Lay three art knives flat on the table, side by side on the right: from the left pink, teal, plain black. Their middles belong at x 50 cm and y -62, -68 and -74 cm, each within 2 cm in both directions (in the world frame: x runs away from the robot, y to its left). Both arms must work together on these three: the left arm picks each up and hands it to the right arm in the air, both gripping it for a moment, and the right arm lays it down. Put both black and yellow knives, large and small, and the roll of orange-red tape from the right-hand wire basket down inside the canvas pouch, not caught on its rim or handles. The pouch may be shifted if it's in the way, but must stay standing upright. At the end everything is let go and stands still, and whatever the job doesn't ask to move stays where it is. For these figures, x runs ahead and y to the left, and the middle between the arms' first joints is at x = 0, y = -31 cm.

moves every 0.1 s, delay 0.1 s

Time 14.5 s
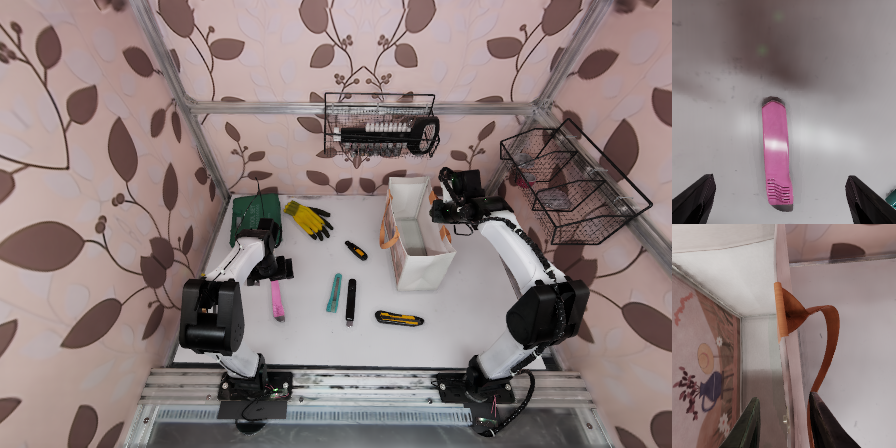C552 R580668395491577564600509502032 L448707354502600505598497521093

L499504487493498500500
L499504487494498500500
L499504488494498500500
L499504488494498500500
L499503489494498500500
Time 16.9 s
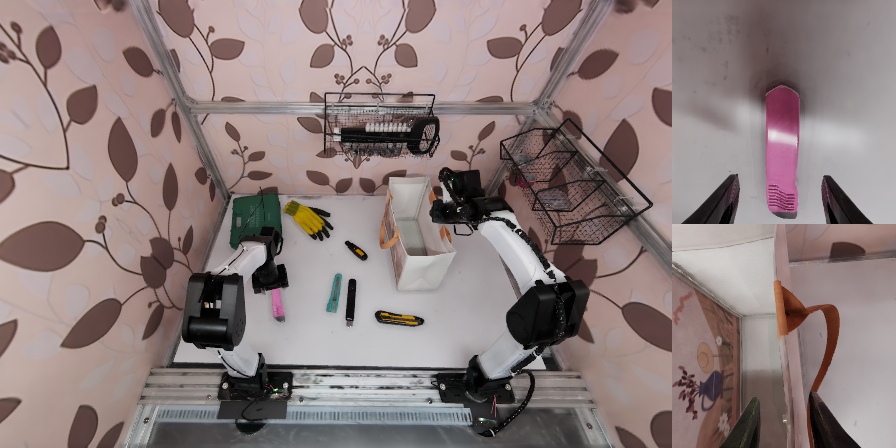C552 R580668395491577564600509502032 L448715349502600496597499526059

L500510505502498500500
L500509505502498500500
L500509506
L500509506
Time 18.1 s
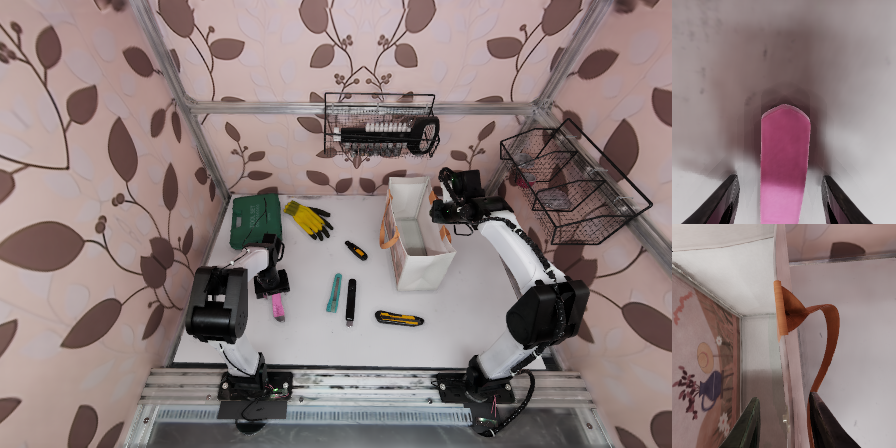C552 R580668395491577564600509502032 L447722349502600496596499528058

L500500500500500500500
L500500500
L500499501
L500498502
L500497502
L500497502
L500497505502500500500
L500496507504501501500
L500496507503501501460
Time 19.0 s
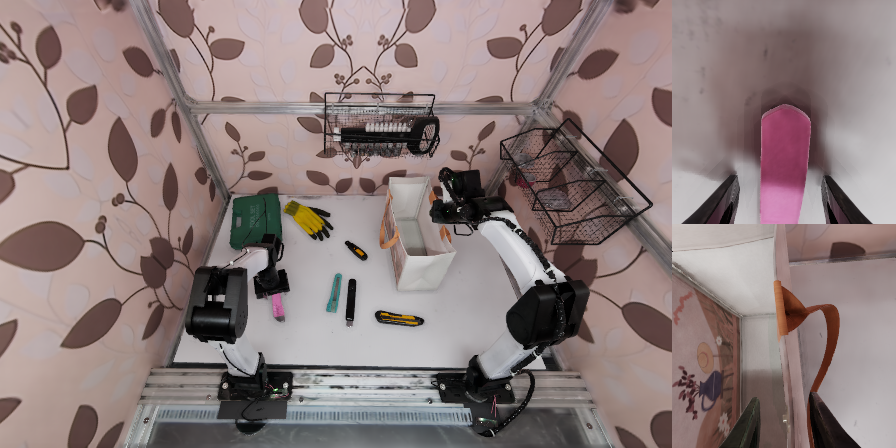C552 R580668395491577564600509502032 L448722349503600496596498528058

L500497507503501501460
L500496507503501501460
L500496507503501501472
L500496507503501501472
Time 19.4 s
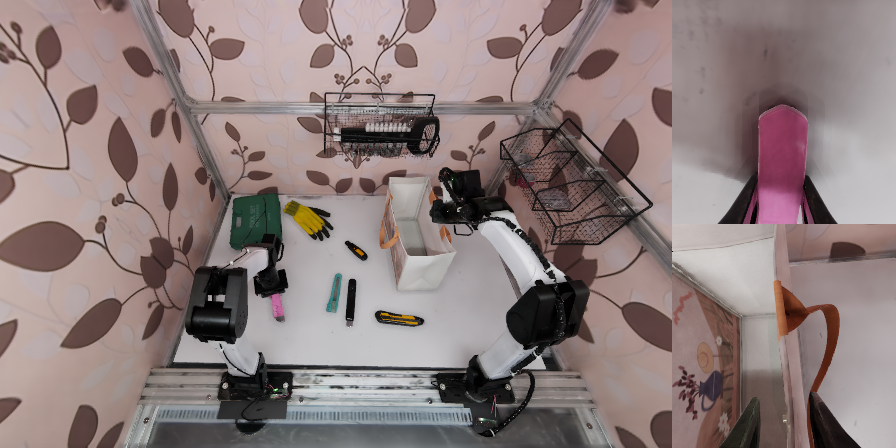C552 R580668395491577564600509502032 L448722349503600496596498528028

L500496507503501501472
R500486500 L500497507503501501490
R500473500 L499497507503501501490
R493457495502498499500 L501482507503500500490
R487447489505497497500 L503468507503500500490
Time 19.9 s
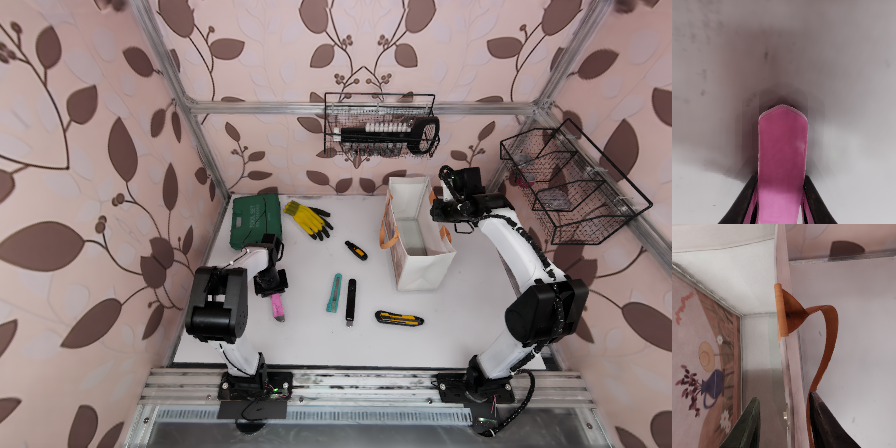C552 R580665395492577563600509502032 L447722349503600497596498528028

R477460477506494495500 L515462506504498496490
R471473468507491493500 L526464502504497493490
R470480463509491491500 L536471497502496490490
R482480473509494493500 L529482494499496491490
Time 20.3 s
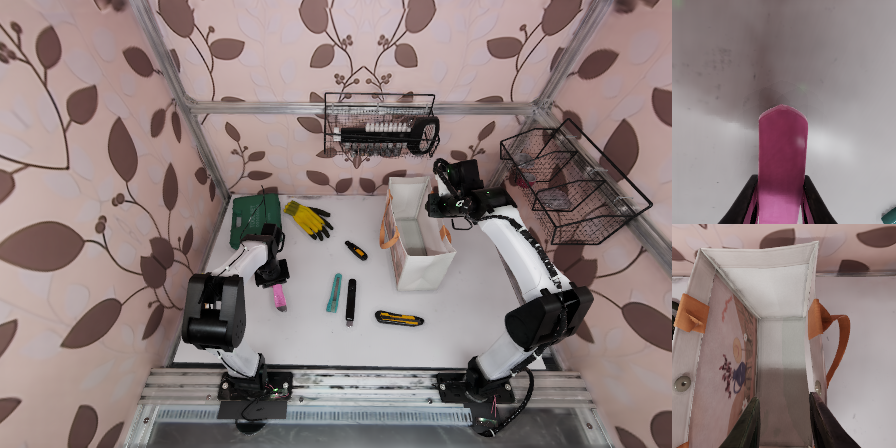C552 R570657388489576565599504511032 L452711354506600505596493529028

R483477478512494493500 L528488496500495491490
R480477480514494492500 L528491498501494491490
R476480474514492490500 L533490500502495490490
R479478480513493493500 L527491501502496491490
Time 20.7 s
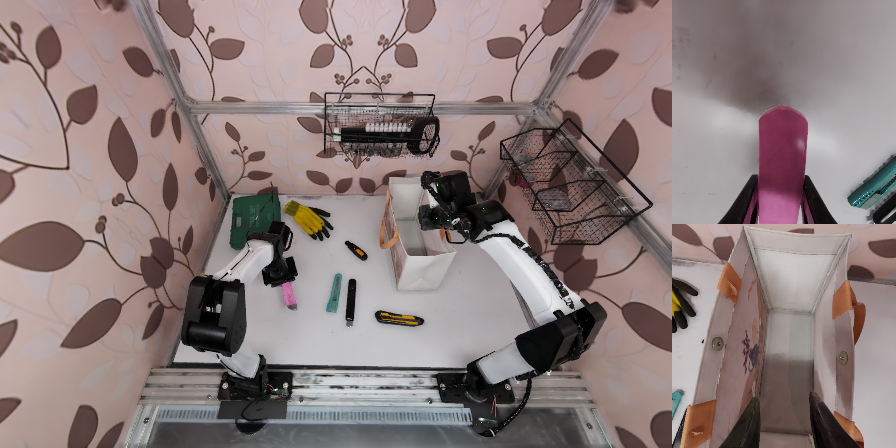C552 R562655379489572568598496521032 L460709353512599506594487532028

R482477481514495493505 L527490504504495490490
R482480480514496492505 L529489507505494490490
R477483474515495490500 L534488508506495488490
R482483481513496492500 L528490506505496490490
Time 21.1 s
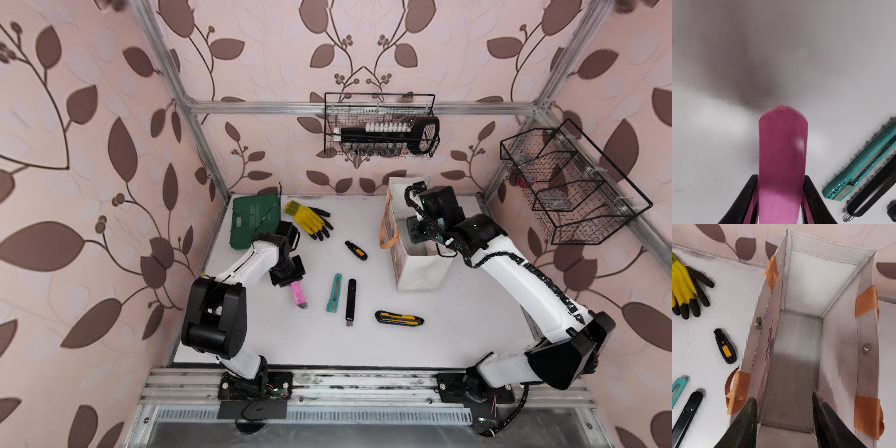C552 R553654371488568572595485529037 L468707354518598509591480535028

R485483482513498492506 L528490506504496490490
R484485481513498491506 L529489506504495490490
R480489474514497489500 L535489506505495489490
R485488480512498492500 L528489506505496490490
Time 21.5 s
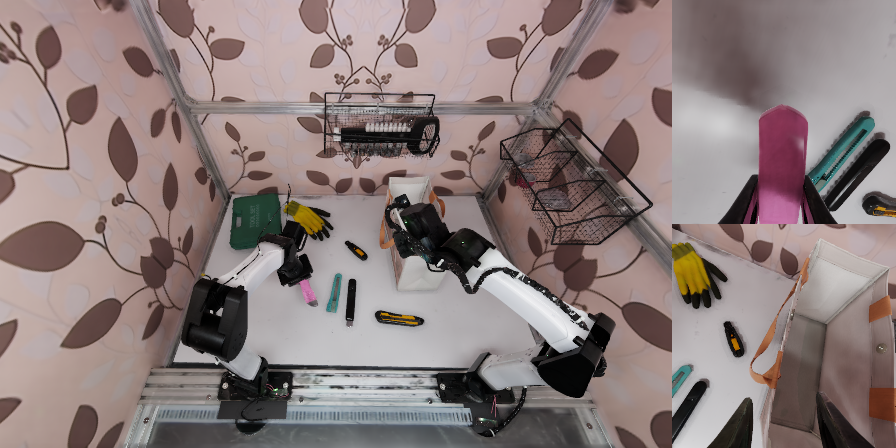C552 R545654364489564576591475534042 L474706354523597511589474538028

R490491482512500492506 L528488507505496489490
R490494481513500492506 L529489507505495489490
R486500474513499490500 L534489507505495488490
R489496480511499494500 L529490505504497490490
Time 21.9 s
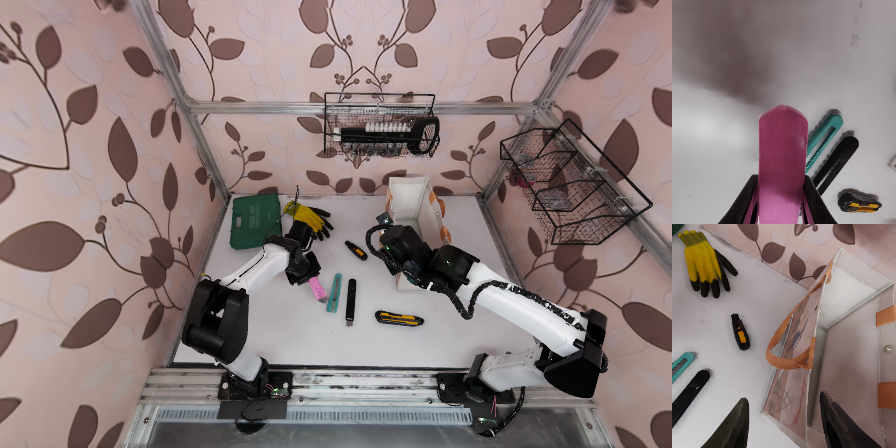C552 R538657356492560580584462538048 L481705356529594517585466540028

R494498483511500496500 L528490505505496490490
R495504483511499496500 L529490506505496489490
R494512477511498495500 L534489506505496488490
R493504481510498498500 L527491504504497490490
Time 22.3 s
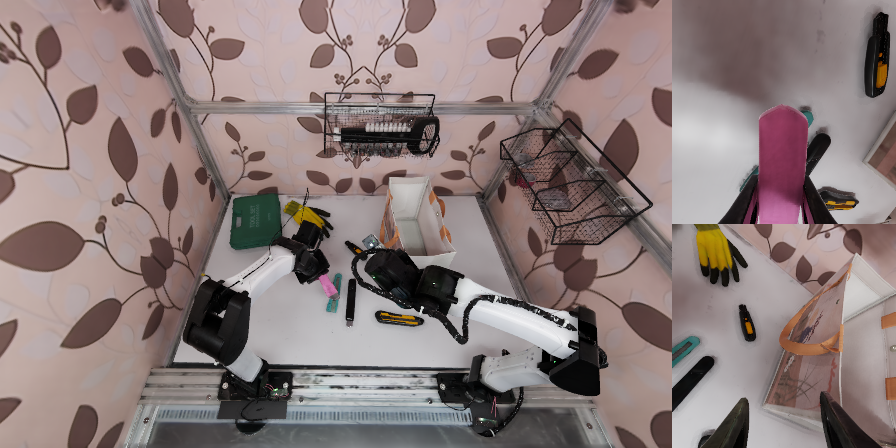C552 R533664348493556582577451540048 L489703358535591522581459541028

R496503484510498500500 L527492504504496490490
R498506485510498502500 L528492505504496489490
R497514480510496500500 L533492505504496488490
R497507485508497501500 L526494503503497490490
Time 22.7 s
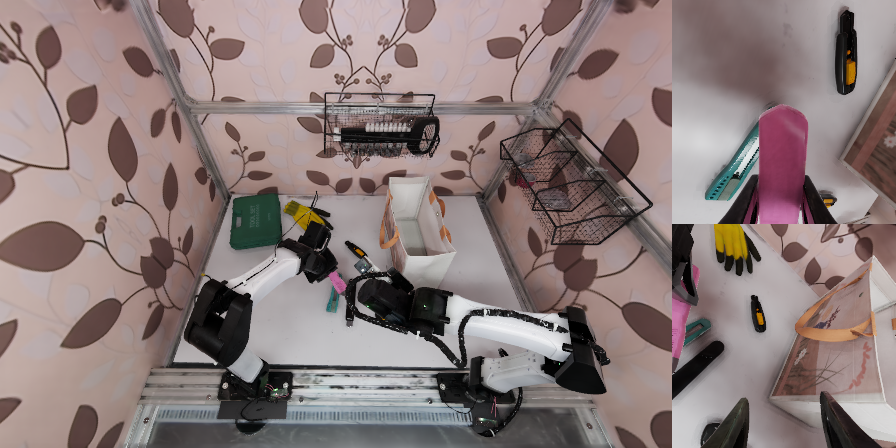C552 R531672341491553584570444543048 L496700360541587527576451542028

R496506487509497502505 L525495503503497491490
R497506488509498503505 L523497503503497492490
R497511485508497502500 L523498503503497492490
R497508487507497502500 L521499503502498493490
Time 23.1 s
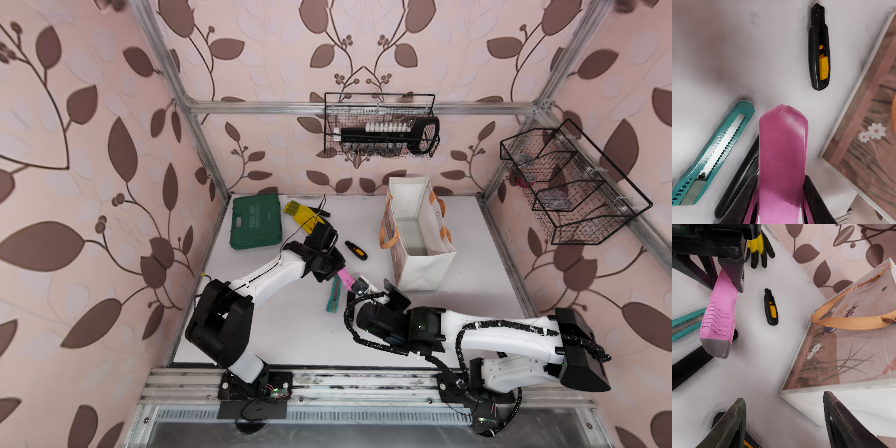C552 R530682334487550585564438546052 L504698361547582531571443542028

R497501493507499504500 L515501503501498495490
R497499499506500504518 L514502503501498495490
R497499503506500503518 L515503503501498496490
R496500504505500502510 L515503503502499496490
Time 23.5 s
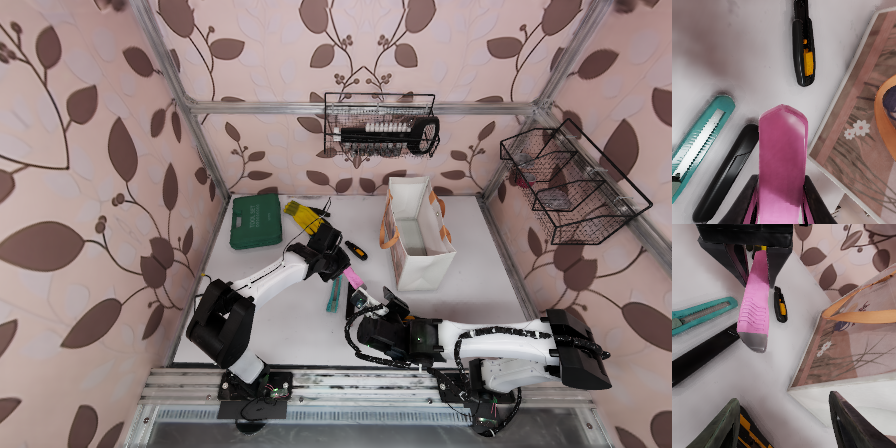C552 R529685332484548586563438546065 L507697361550580533568440543028

R497501504505500501500 L514503502501499496490
R497501505505500501500 L512503503501499496490
R498501505505500501500 L511503503501499497490
R498501505504500501500 L512504502501499497490
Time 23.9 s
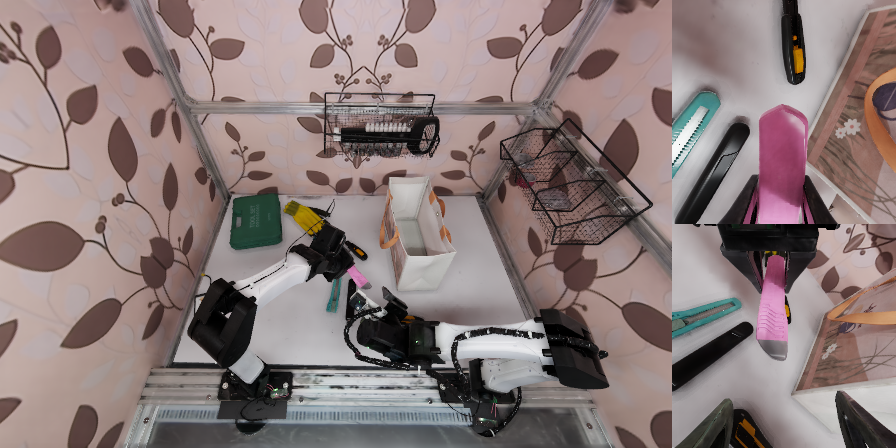C552 R528688332483547587563437546070 L510696362551578535565438543028

R497499504504500501500 L511504502501500497490
R498497503504500501500 L509504502
R499495503503501501500 L507504502
R500494503503501501500 L506505501
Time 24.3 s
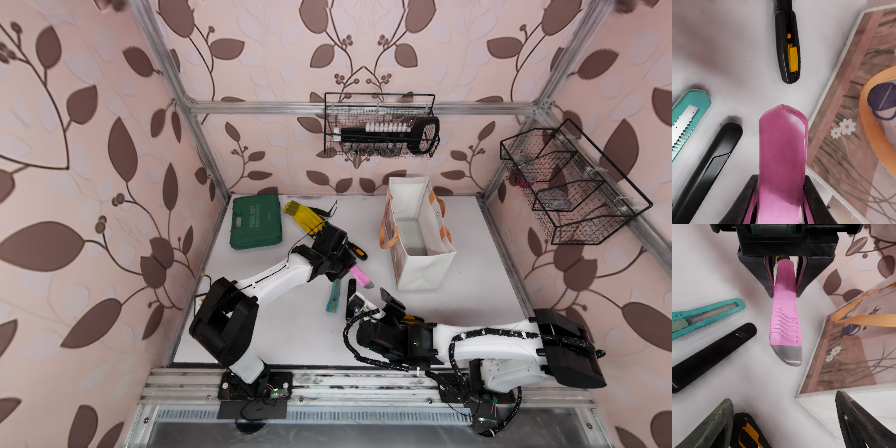C552 R527690332481546587562437547070 L512696362552577536564436543028

R501494503503501501500 L505505500
R501494503503501501500 L505505500
R501495503503501501500 L504505499
R502495502 L503504499
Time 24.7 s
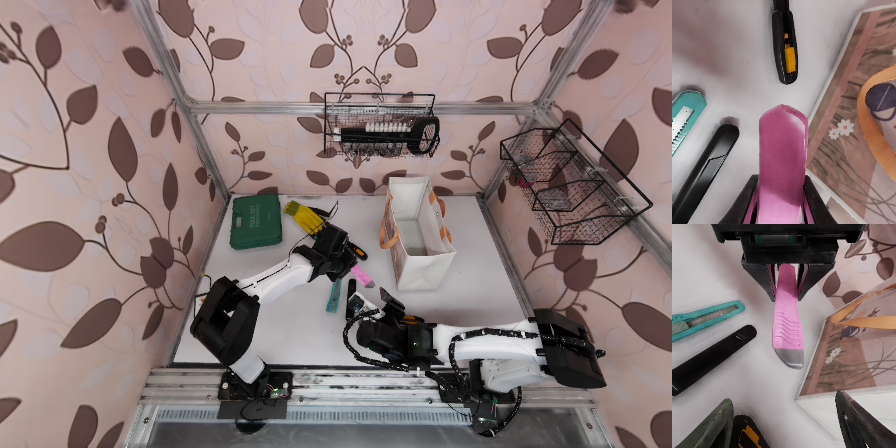C552 R527689332481545587562437546070 L513696363553577537563436543028

R502496501 L502503499
R502497501
R501498500
hold
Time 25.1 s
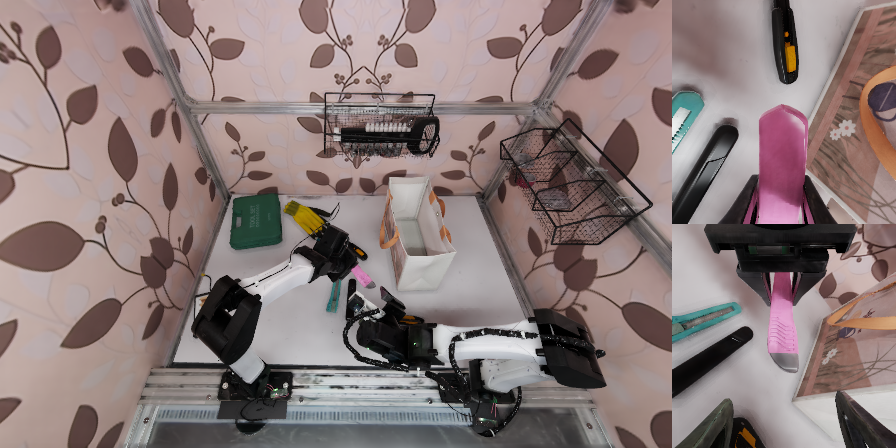C552 R527689333482543588562436545070 L513697363553576537563435543028

hold
hold
hold
hold
hold
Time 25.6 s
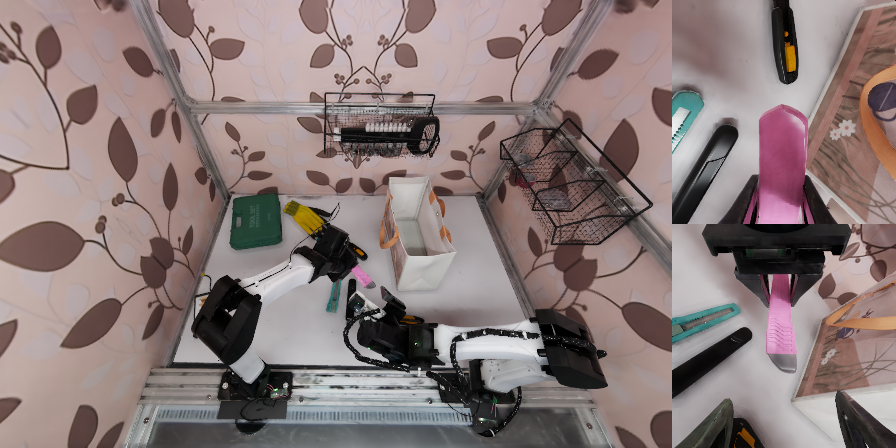C552 R527688333482543588563436544070 L513697363553576537563435543028

hold
R496507513498498498495
R494513524497497498495
R491514525496496498500
R486518520496493498492
R483517515496492498492
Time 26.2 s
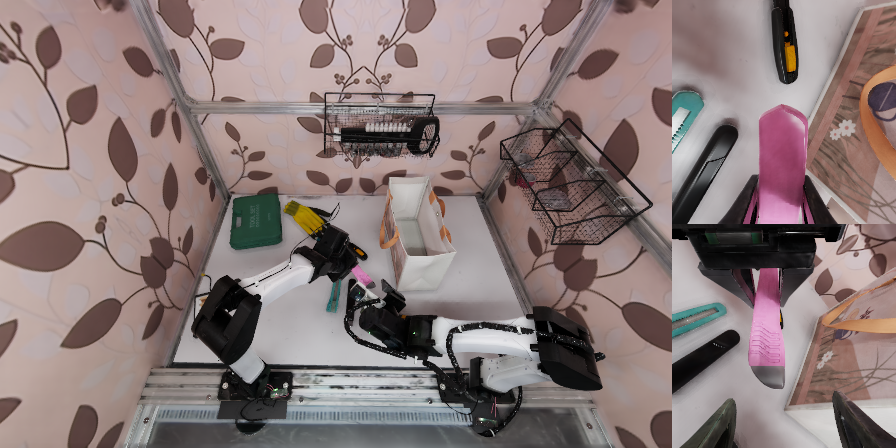C552 R528690340484544588563435543064 L513697363553576537563435543028

R483516514497493499495
R486514513497494500500
R486511510497494500500
R487510508498495501494
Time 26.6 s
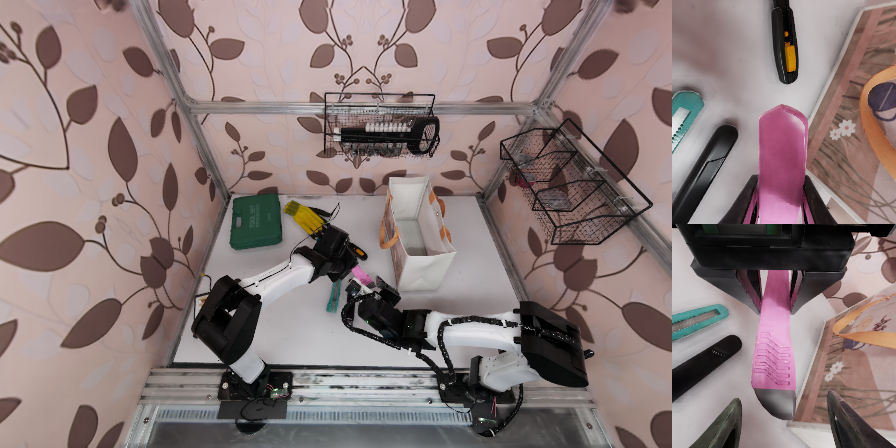C552 R526693345482546587560435547058 L513697363553576537563435543028

R488510507498495500494
R489510506498496500500
R490510507498496500500
R490510507498497501500
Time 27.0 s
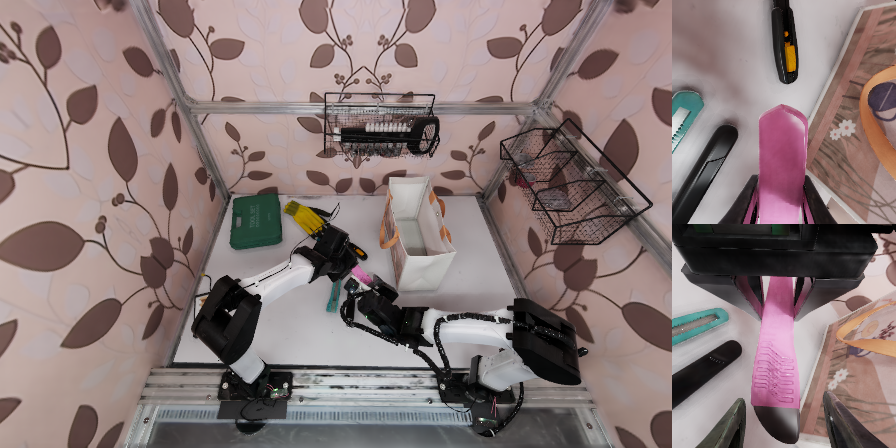C552 R525695348481546587559435547052 L513697363553576537563435543028

R490509505498497501500
R490507502498497501500
R491505500498497501500
R491505500498497501460
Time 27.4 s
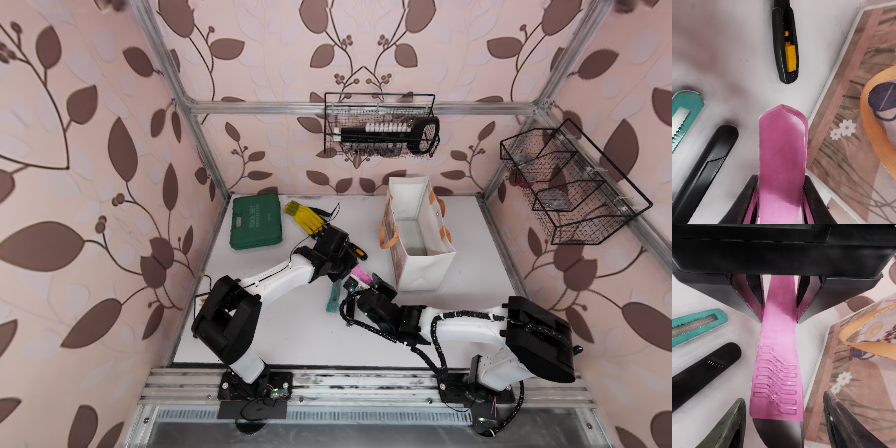C552 R525696349481546587559435547052 L513697363553576536563436543028

R492505500498497501460
R493503501499498501467 L498501499
R493503501499498501468 L498501498
R494502501499498501468 L499501498
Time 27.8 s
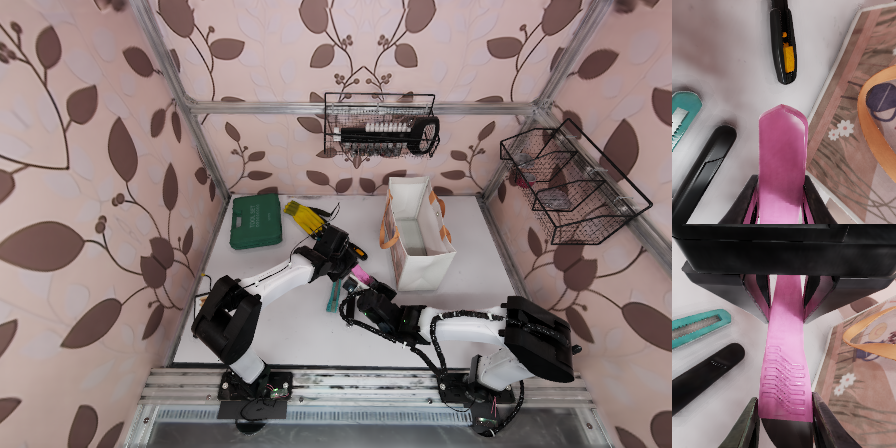C552 R524697349480547586559436549033 L513697363553576537563435543028

R495501501499498500468
R497500500 L501499498
R497500500 L502499498
R498499500 L502499498
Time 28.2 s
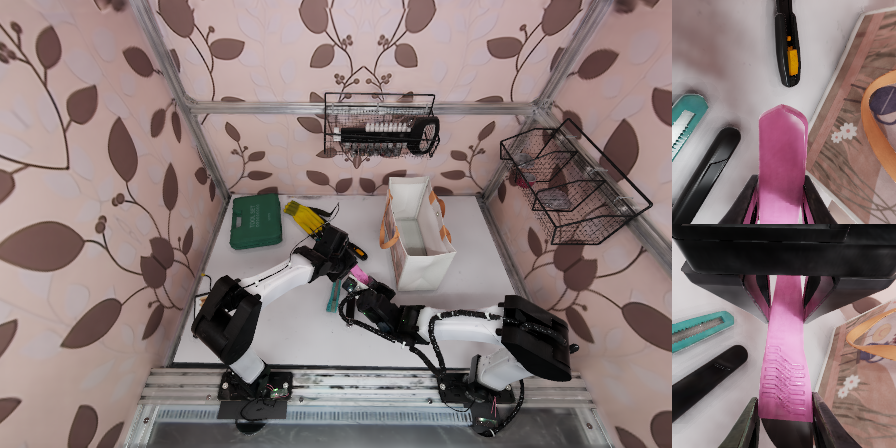C552 R523697349479547586559436549033 L513697363552577537563436544028

L502499498
L503499498
L503499498
L503499498
L503499498
L503499498
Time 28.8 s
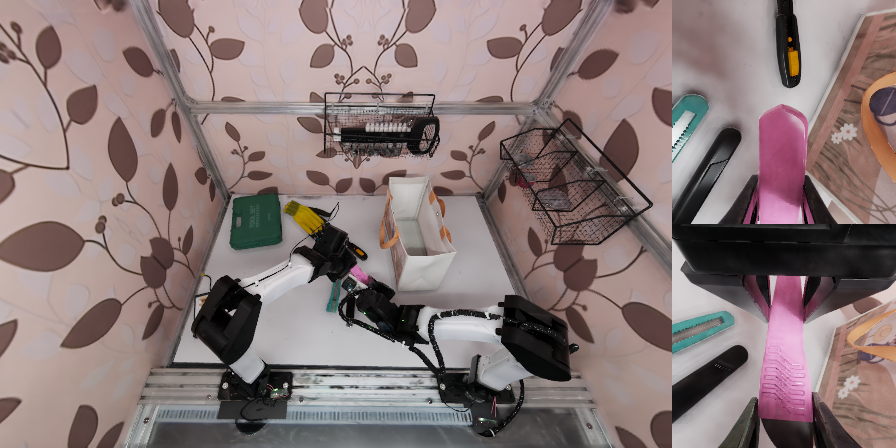C552 R523697349479547586559436550033 L512697363552577537563436544028

L503499498
L503499498500501499526
L503499498500501499526
L502499498500501499523
R502500500 L496499505
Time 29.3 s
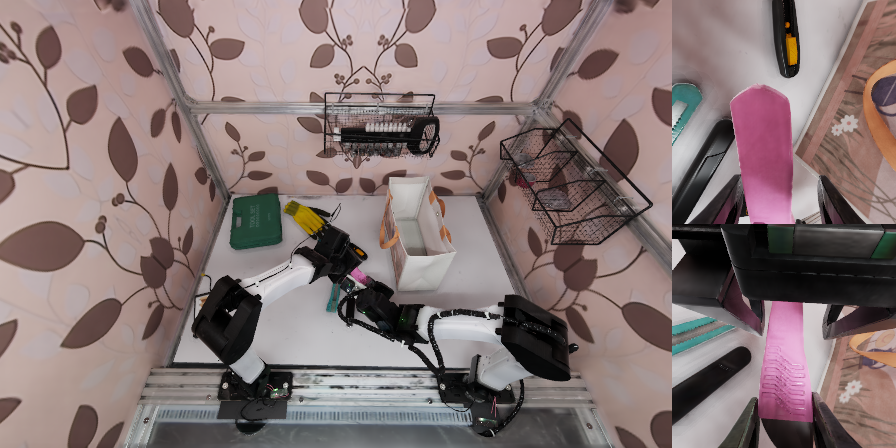C552 R522697349477548584556436552033 L515697360555576533563435543053

R504500500501503502490 L492499508502496502500
R504500500501503502490 L493499508503496502500
R516508496499503502490 L487493507502499504500
R527516492498504502490 L479487507501501505500
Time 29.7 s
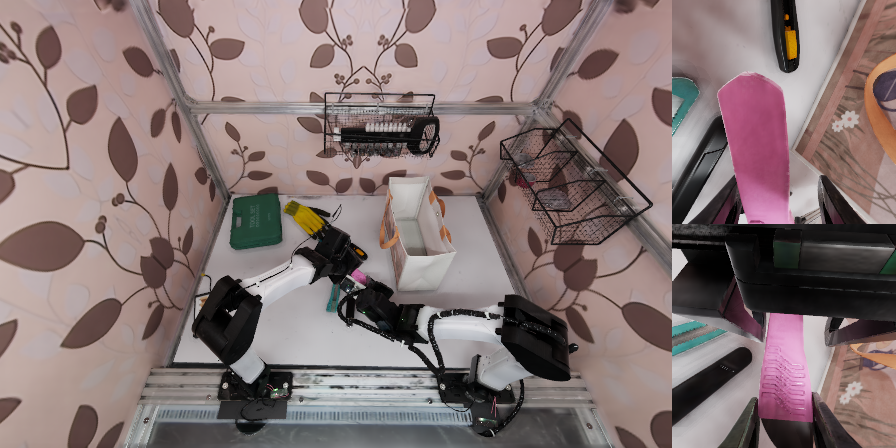C552 R522697349477548584557436552033 L515698361555577533564436543053

R536513482493504502490 L479487506501505507500
R537501475490505504490 L485484505501508508500
R534490470488505506490 L491485502501511508500
R528496473489504503490 L495489500500510507500
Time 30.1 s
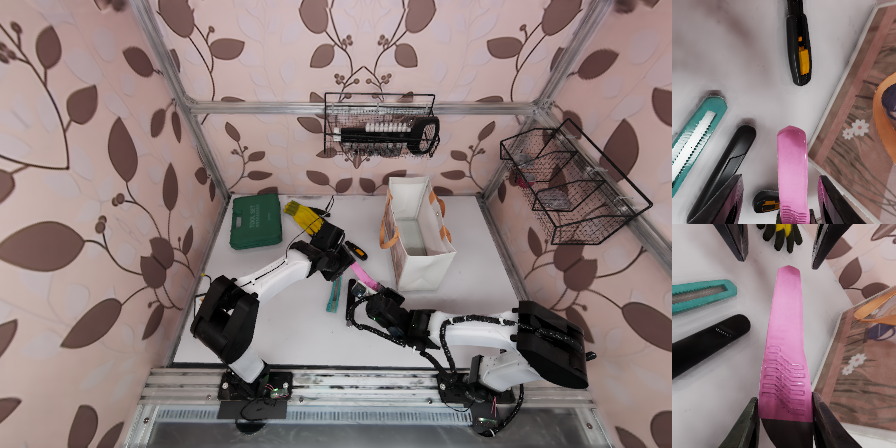C552 R531699344479553583560440553033 L509696362550581531570441541053

R532507468485504499490 L494497499498510508500
R535513463482503497490 L493503498497511510500
R540509459480503497490 L493504499496512511500
R534505466484503498490 L494503499497509509500
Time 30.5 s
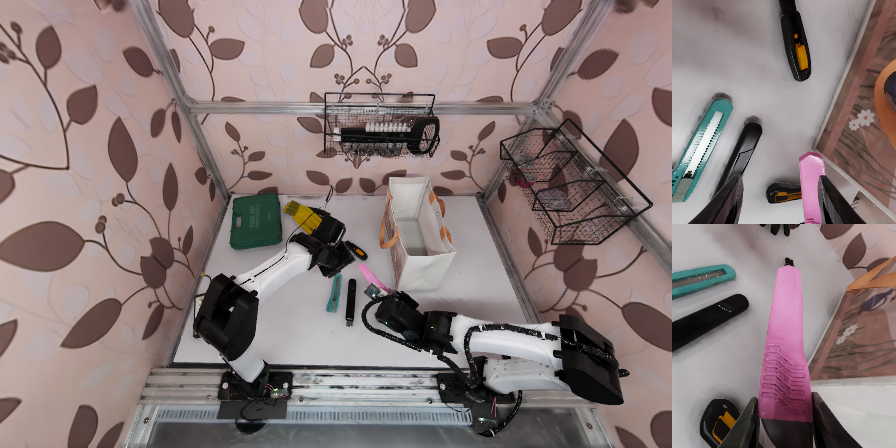C552 R539696337480561577564449557033 L507694362546585526578447533053

R535506466484504498490 L495502499498508508500
R536506465483505498490 L495502499498507507500
R539502462482506499490 L495502501498508508500
R533499470486505500490 L497501502498506506500
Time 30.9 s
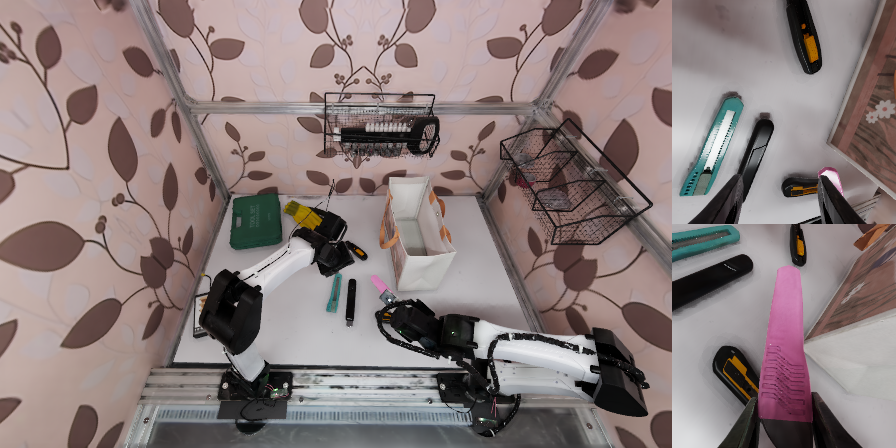C552 R548696328482571568567458561033 L506695361542588520584454527053

R536500472486506499490 L496501502498506507500
R541502473486508499490 L495502501498506507500
R546500471485509499490 L495502502499507508500
R538499476488508500490 L495502502499506507500
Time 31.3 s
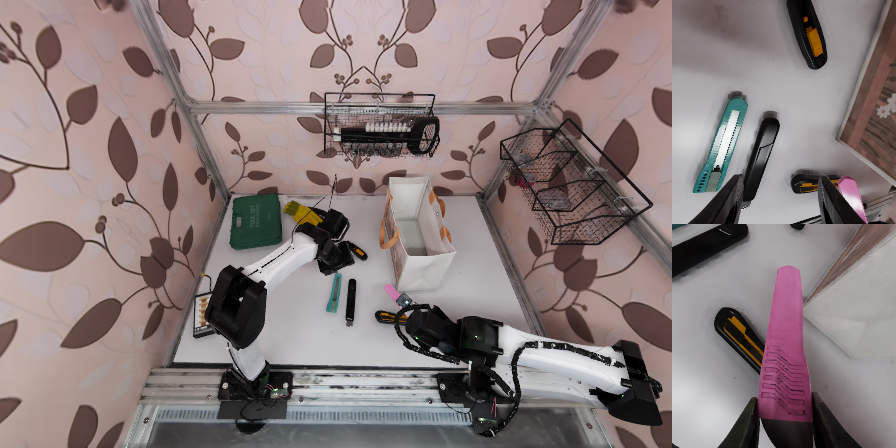C552 R557695321484578561572467562033 L506696361539591516588459522053

R542501483489510499490 L495502502499506507500
R547504488491512498490 L495502501499506508500
R553504491491515498490 L495503501498507508500
R543504491493511497490 L496502501499505507500
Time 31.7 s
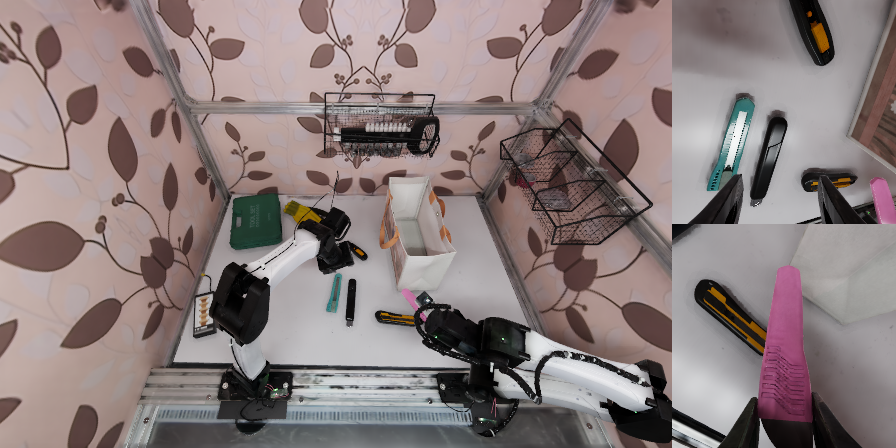C552 R571693317488582556581476553033 L505696361534593512592465516053

R543506493493510496490 L496503501498506508500
R544508496494509494490 L495503501498506508500
R549507499495511495490 L496503502498507509500
R536508496495505495490 L496503500499506508500
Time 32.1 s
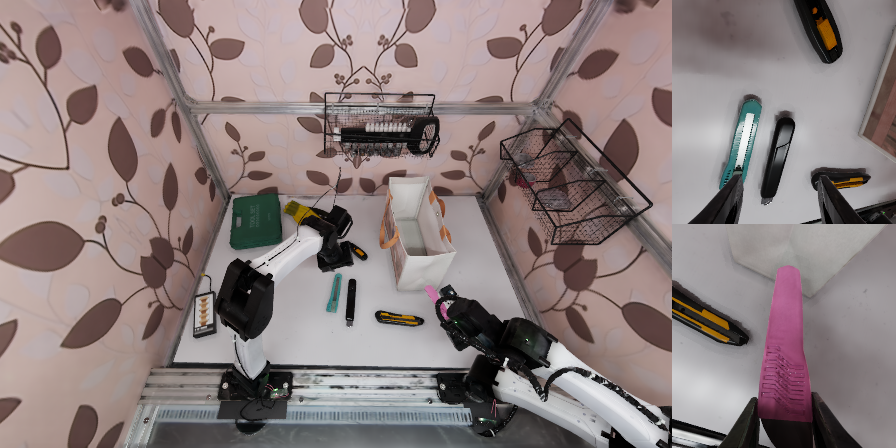C552 R585692319499583556591477535033 L504697362529595509595470511053

R531512500495502496490 L496504499498506508500
R529513506496501498490 L496504498498507508500
R534512514499504500490 L497504499498508509500
R519507513501497501490 L498504499498507508500
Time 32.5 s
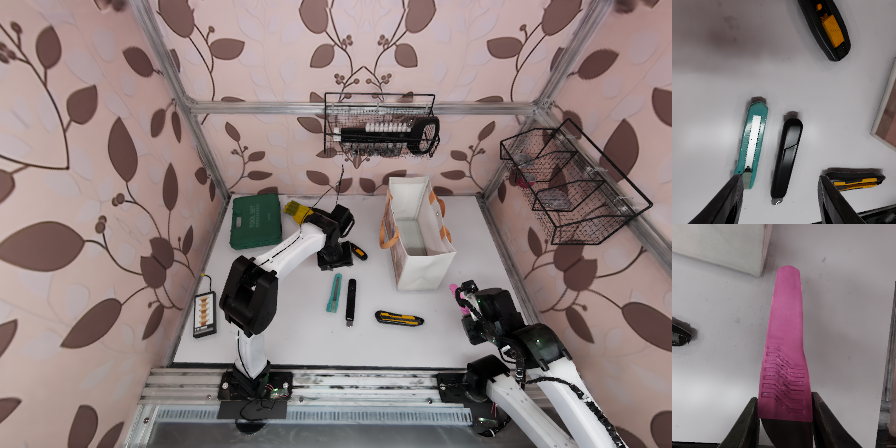C552 R598694320510584553595476521033 L503698362525597507597475506053

R508508523505492504490 L497504498498507508500
R504510532507491506490 L497505497498507508500
R510513540509496508490 L496505498498508509500
R506508535509496507490 L497504498498506508500
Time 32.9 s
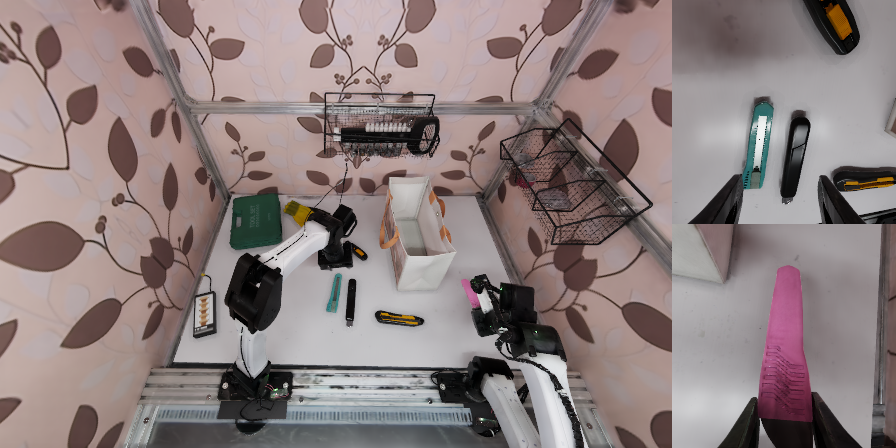C552 R606697326511584554596478515033 L502699362520598504598480500053

R501505540512495508490 L497505499498507508500
R499504544515495509490 L496506498498507508500
R501507548515496511490 L496507498498508509500
R500505539513497509490 L497506498498506508500
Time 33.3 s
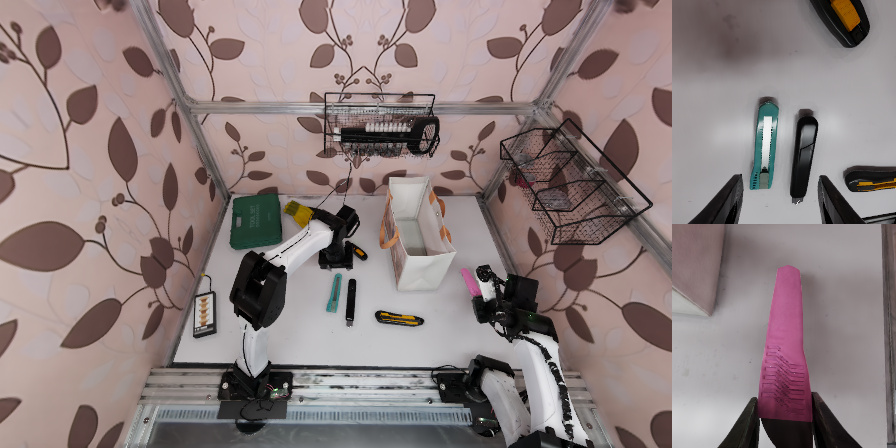C552 R609701337505580559598484513033 L502700362514599502599486494053

R498501542515498509490 L497507498498506508505
R495499545516498509490 L497508499498506508505
R495501550516499511490 L496510499498506508500
R495500541513499509490 L497509499498505507500
